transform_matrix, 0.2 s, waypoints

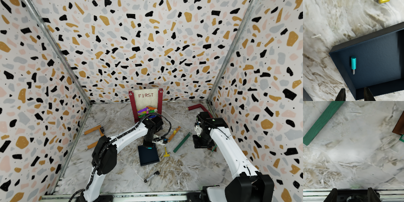R 235 -297 164, 0 0 -100, -1 -100 0, 39. L 296 -3 80, -1 0 -100, -99 12 1, 23. Camera -43 -27 865, 68 0 -73, -2 -100 -2
right matrix: 1.000 -0.008 0.005 0.235 -0.008 -1.000 -0.003 -0.297 0.005 0.003 -1.000 0.164; gripper: 0.039
left matrix: -0.123 -0.992 -0.005 0.296 -0.992 0.123 0.002 -0.003 -0.001 0.006 -1.000 0.080; gripper: 0.023

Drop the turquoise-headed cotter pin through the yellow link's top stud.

right matrix: 1.000 -0.005 -0.002 0.235 -0.005 -1.000 0.003 -0.297 -0.002 -0.003 -1.000 0.164; gripper: 0.040
left matrix: -0.134 -0.991 -0.001 0.300 -0.991 0.134 -0.001 -0.004 0.001 0.000 -1.000 0.032
